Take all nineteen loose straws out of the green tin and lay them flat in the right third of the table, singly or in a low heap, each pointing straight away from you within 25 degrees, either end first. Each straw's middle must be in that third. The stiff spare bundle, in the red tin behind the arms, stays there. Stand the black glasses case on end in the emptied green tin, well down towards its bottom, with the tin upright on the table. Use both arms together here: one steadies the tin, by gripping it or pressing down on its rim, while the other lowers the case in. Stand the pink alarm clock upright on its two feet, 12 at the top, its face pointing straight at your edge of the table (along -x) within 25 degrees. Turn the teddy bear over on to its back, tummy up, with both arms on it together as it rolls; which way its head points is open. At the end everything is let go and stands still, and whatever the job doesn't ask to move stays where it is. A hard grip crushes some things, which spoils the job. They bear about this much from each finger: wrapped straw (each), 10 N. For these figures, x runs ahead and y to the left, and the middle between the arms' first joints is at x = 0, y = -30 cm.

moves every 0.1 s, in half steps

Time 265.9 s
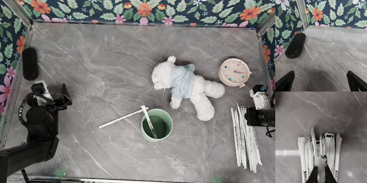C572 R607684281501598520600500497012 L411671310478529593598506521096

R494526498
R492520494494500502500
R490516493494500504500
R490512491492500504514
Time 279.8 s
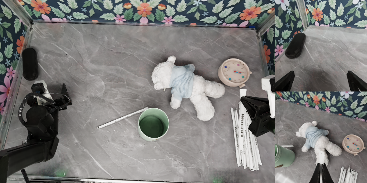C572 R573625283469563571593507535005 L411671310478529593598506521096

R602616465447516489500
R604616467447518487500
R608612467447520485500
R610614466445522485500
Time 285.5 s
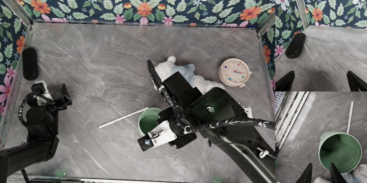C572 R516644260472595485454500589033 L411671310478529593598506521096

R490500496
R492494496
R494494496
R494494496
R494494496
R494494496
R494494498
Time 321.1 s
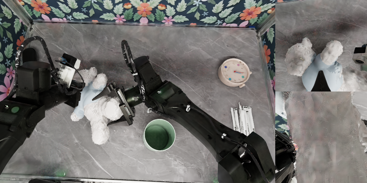C572 R468644277410524463544546423094 L451648304540575554589484457000

R604476571498514496500 L497540480476498505500
R612460573502514496500 L502544494469500514500
R609448563504512498500 L508546504461502520500
R592448543502508496500 L517570513452502536500
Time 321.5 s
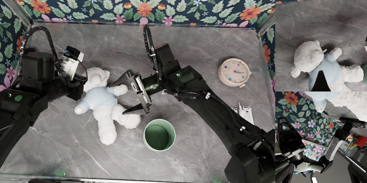C572 R481638286409524467540549422094 L454647310539577550589484456000

R580454530498506494500 L519596513444502551500
R565462523494506492500 L512622503441500565500
R559476523490508491500 L502634496442496573500
R549488522487508489500 L485630485444494573500
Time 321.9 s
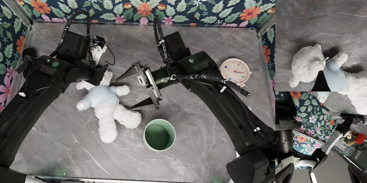C572 R487628287409523466541551425094 L464658320522591536589496455000

R541490524487510489500 L473616479445492571500
R533490524490510491500 L462594470447490561500
R529492523492510490500 L456578462449488553500
R527496527492510492500 L453562450452490542500
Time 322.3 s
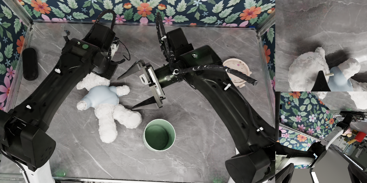C572 R488625287409523465542550424094 L466667326503597524590508456000

R527500527494510492500 L455552444456492536500
R527508529494510492500 L457546438461494530540
R527512529494510492500 L461540438467496526540
R526512531494512492500 L463540438469496524540
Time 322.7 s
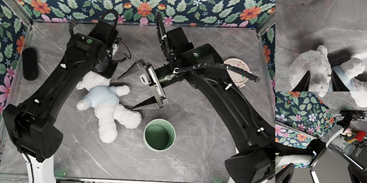C572 R488624286409523465542549424094 L465668325498598519590510457043

R526510531494512492500 L465538444471496521518
R526510531494512492500 L465538446473496521510
R523510527496510492500 L467536448473496521500
R515510519496506492500 L472534451475498519500
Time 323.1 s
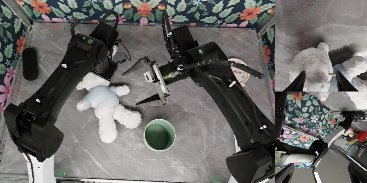C572 R491624290408523468539547421094 L463670324494599516590512458057

R504508508498504494500 L476530455479498515500
R500508502 L480522461481498511510
R500506498 L484518465482498507510
R500502496 L489514473486500505506
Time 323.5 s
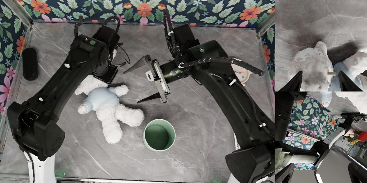C572 R492626291408525469539545420094 L461672321489599511590514458066

L495510482490500502500
R500496496 L497508488
R500492496 L500506494
R500490496 L504488496
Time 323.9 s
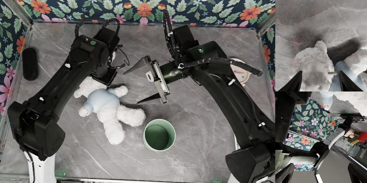C572 R492627291408526469539545420094 L460672319487599508589515458067

R500490496 L506472498
R500490494 L510444498
R500490494 L516416499504500496500
R500492496 L518412503508500494500
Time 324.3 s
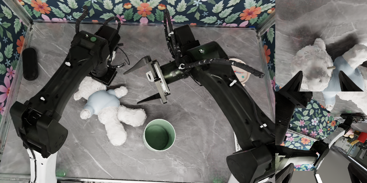C572 R492626291408525470539546420094 L461668317486599503589514457067

R500496498 L514420505510500494500
L506448504508500496500
L504468508508500498500
L505478512510500498500
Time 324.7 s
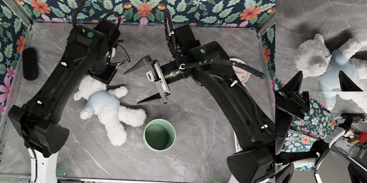C572 R492625291408525470539546420094 L461662315487599502589513457067

L507478518512500495500
L509474522514502495500
L509474522514502495500
L509476522514502495500
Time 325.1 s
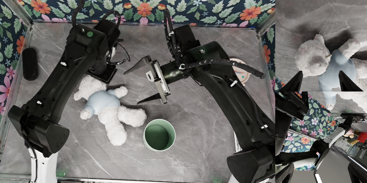C572 R492625290408525470539546420094 L461661316487599503589513457067

L507484516510502496500
L504490508506502498500
L502490508
L502490506
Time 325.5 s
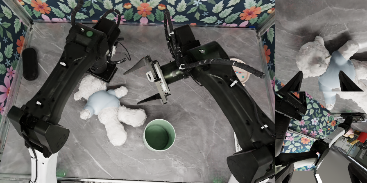C572 R492625290408525469539546420094 L462660317488599505590513457067

L502490504
L500494502
L500496500
L500496500
L498496500
L498496498
L498496498
L500496498
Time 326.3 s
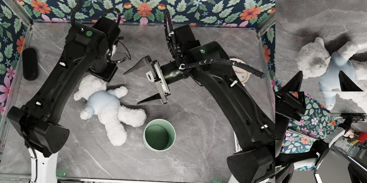C572 R492625290408525469539546420094 L462660317489599506589513457067

L498496500
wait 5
R508506492508498498500 L488496501506498498500
R517510481518496497500 L476496501510498496500
R527516471540494492500 L446460507524498493500
R536520462558494489500 L425422522537498488500
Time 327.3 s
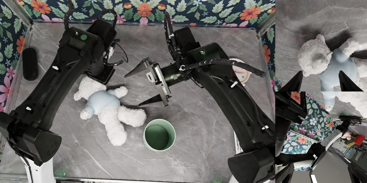C572 R494627288409529469542552426094 L459657315490599511589513457067

R542514460573494486500 L394434533546494490511
R544508464583492486500 L374462538546490494511
R543510470589492486494 L375514532548484494510
R541518474589492484494 L386544538552480493500
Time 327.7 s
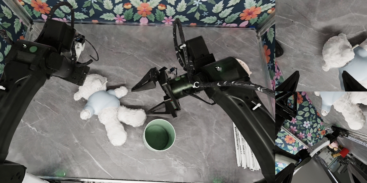C572 R499627280412542478548573450091 L438651315493595530593517468080

R541522476589492484490 L386558540560476491506
R539518478589492484494 L380550550572474488500
R539514480591492483491 L372542552578472488506
R539512482591492485493 L368538553578474488505
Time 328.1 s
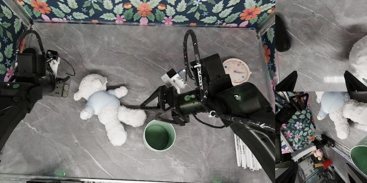C572 R505629273416554492554583484080 L417664312489586549597520488087

R539512486591492485490 L372534552578476488505
R539512488591494485493 L372530548578478488500
R538512490591494485490 L372526544579476486500
R536510492591494485493 L374518542581474484500
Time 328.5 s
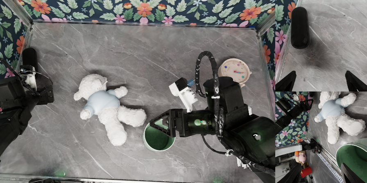C572 R511631266419558509558579520068 L394675311482570569598514511091

R536510494591494485491 L393518557569476483500
R534512498591496485494 L413518564555480481500
R534516498591496485491 L447502569539490486500
R534514500593496487494 L467492564526498491500
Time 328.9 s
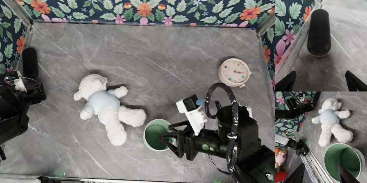C572 R516634260421555527560561552057 L381683316478559578597503525091

R534514502593498487500 L482480551520502495500
R532514504593498487500 L488486535514502495500
R530514505594498489500 L495502514508500496500
R530512505592498489500 L494510506506500496500
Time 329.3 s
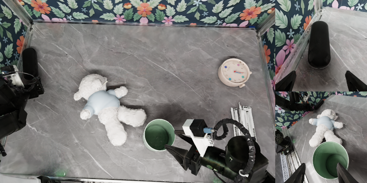C572 R521639256422545543559531575055 L380679321479555581597502524091

R532514500582500492500 L494512506506500496500
R534514494572500492500 L494512506504500496500
R532510494550502496500 L496510504
R530506497532506496500 L498502504
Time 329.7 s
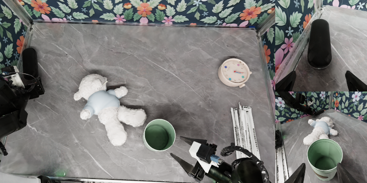C572 R526642252421532552556505583055 L380681321480555581597500524091

R520500507518506499500 L498496504
R512508507508506500500 L498496504
R508512510504506500500
R506512508
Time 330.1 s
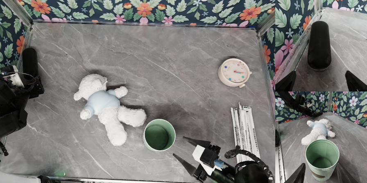C572 R527641252421530554556501583055 L380681322480554582597500524091

R506508510502506500500
R506508510502506500500
R504506510
R504502510
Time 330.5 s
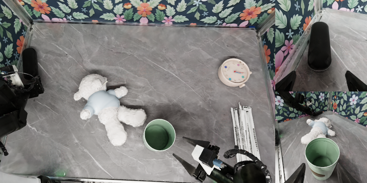C572 R527643252421531554557501582055 L380680322480553582597500524091

R504496508504504502500 L500504498
R502490506 L500504498
R500492504 L500504498
hold
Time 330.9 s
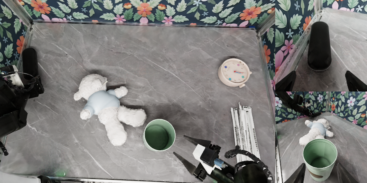C572 R528642253422529556558500581055 L380681322480553582597500524091

hold
hold
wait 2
L496508506
L493514516
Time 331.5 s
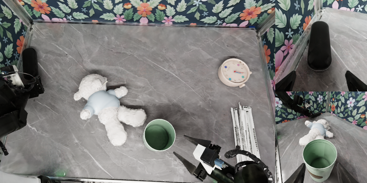C572 R528642253422529556558499581055 L379681323480554582597500524091

L488524535500500500496
L482528547
L483526553
L487518553506500502500
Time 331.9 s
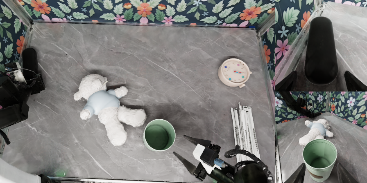C572 R528642253422529556558500581055 L377688329481556580597499524087

L492506540508500502500
L495498530508500504500
L501492520506500502488
L503490514506500502488
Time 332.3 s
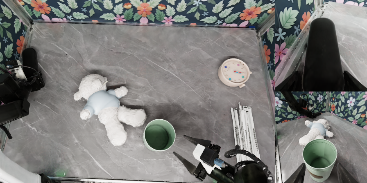C572 R528642253422529556558500581055 L375690332481555581597499524079

L502490510504500502493
L504492508
L504492508
L504492508
L502494506504500502460
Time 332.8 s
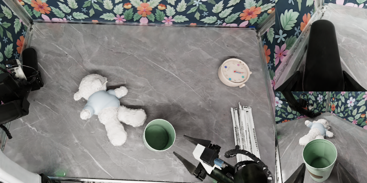C572 R528642253422529556558500581055 L375689333480555581597499524068

L502494504504500502460
L502496504502500502460
L502496504502500500460
L502496502502500500460
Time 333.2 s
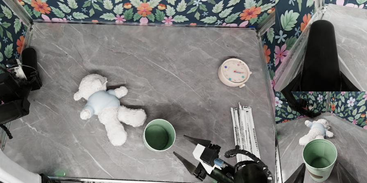C572 R528642253422529556558500581055 L375689333480554582597499524061

L510472498510498504490
L518448491518494507490
L545414472518490501490
L566376457518486495490
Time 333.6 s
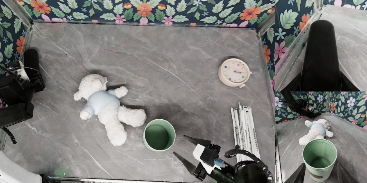C572 R528642253422529556558500581055 L380686330478552582597499526061

L582348448513484485490
L587348444507484478490
L591380429492484468490
L592420415478484461490
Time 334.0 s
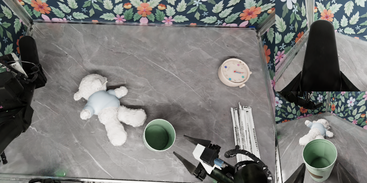C572 R528642253422529556558500581055 L397658325480545587595487528061

L596444409468486456490
L596440411466488452490
L596426413465490450490
L598420411463492448490
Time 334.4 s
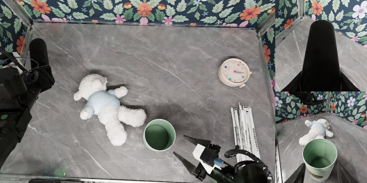C572 R528642253422529556558500581055 L414644316491557582590469531061

L600422407457496444490
L605430403453500440490
L611436394447504437490
L615440388443508435490
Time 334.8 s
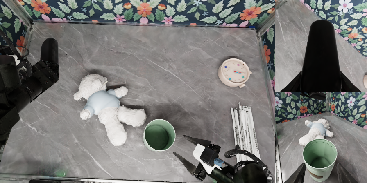C572 R528642253422529556558500581055 L432628308511567573579450535061

L618444384437512433490
L620454384431514433490
L624468378425516436490
L626470370423518438490
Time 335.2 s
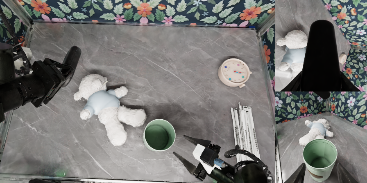C572 R528642253422529556558500581055 L451616297539575554564436543061

R490506506 L627470362421520442490
R479510513 L627466360421518444490
R465522524 L627470360417518448490
R456530532 L625472360416516452490
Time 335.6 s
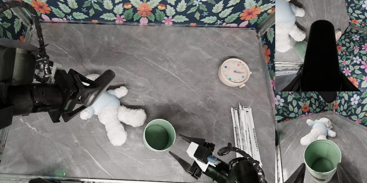C572 R523645253421532552555501583055 L472611281563574523553437557061

R468538532504508502500 L625478364416514460490
R481534529508510504500 L624482366416512466490
R497520522510510505500 L610492382427510486490
R501512516510508507500 L599502403440506499490
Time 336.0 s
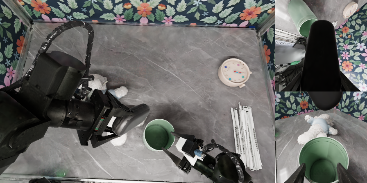C572 R520651256422532553556501583055 L493610263573568493552452571061

R500512510508506506500 L567512437454504510490
R502514508504506504500 L540516460467500514490
R502514504 L509506478479498511490
R502514502 L491502480484498509490
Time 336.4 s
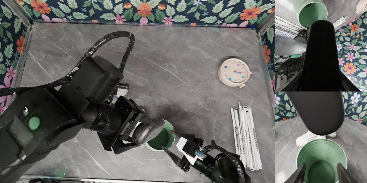C572 R520651257421529555557500582055 L502613259570569483554463575061

R504514502 L483498479488498507490
R504514502 L483498477490500504490
R504516500 L483498479490500504490
R504516500 L483498479492502504490
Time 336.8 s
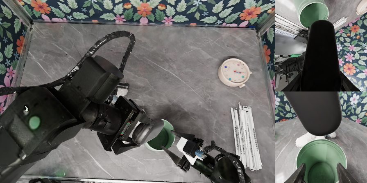C572 R520651257421527556558500582055 L502613258570569482554465577061

R504516500 L485498479492502504490
R504514500 L489494483
R504516498498502494500 L493492488
R504516498498500494500 L496490492
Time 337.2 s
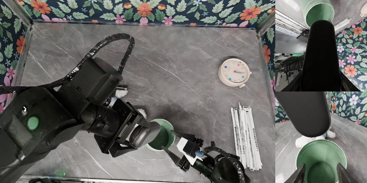C572 R520651258422527556558500581055 L500614257568571480555469578061

R504514498496500494500 L500492494
R504516498496500494500 L500494496
R504514498496500496500 L500494498
R502514498496500496500 L500494498
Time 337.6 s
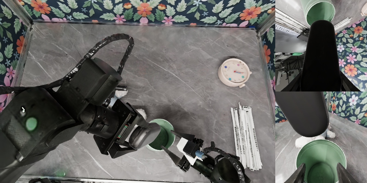C572 R520651258422527556558500581055 L500613256568570479555470578061

R502514498496500496500
R502514498496500496500
R504514498496500496500
R502514498
R502512498 L506512502498500500490
R502512498 L510524502496500500490
R502512498 L520550503492500500490
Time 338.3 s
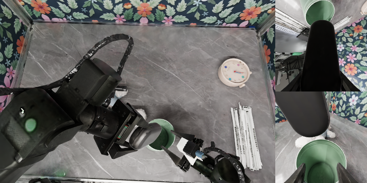C572 R520651257422527556558500581055 L501614256569570479555469577061

R500512498 L528572503486502501490
R500512498 L539578514480500507490
R502512498 L547570526479498513490
R502514498 L556572535475496521490
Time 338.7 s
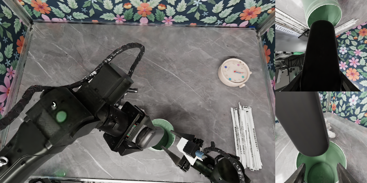C572 R520651257422527556558500581055 L505623257566570473557477579061

R502514498 L556580537471496529490
R502512498 L545586524472496533490
R502514496 L533590512472494537490
R502514498 L520598499478494541490
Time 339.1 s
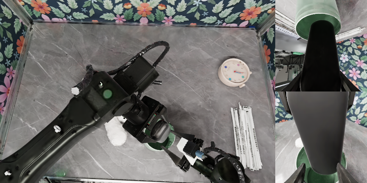C572 R520651257422527556558500581055 L514633261558573464559492580061

R500512498 L514602497484494543490
R500512498 L508608496494494542490
R502512498 L504612496502494542490
R502514498 L498604500508494536490
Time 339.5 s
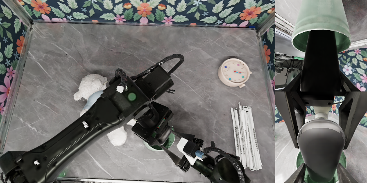C572 R520651257422527556558500581055 L518644259547580463560501580061

R502514498 L492604502512492533490
R502512498 L490598506512492531490
R502514498 L488586507511494527490
R502514498 L490568508511494521490
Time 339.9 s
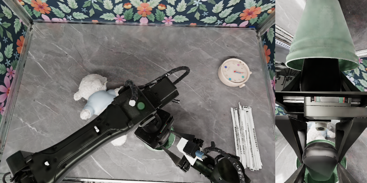C572 R520651257422527556558500581055 L518653259541586469559501580061

R502512498 L488558509507494520490
R502514498 L486548509505494518490
R502514498 L486538507503494516490
R502512498 L486538505501494516490
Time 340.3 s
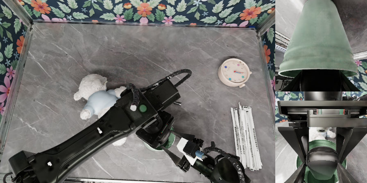C572 R520651257422527556558500581055 L518655260540588472559499581061

R502512498 L484538501499494516490
R502512498 L484536499497496516514
R502512498 L486532499497496514508
R502512498 L490524500496498510507
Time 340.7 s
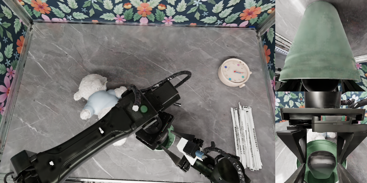C572 R520651257422527556558500581055 L517657260537589473558501582070

R500512498 L492520498496498508500
R500510498 L492516496496500506500
R500510498 L494514498
R502510500 L494512500
R502510500 L494512502
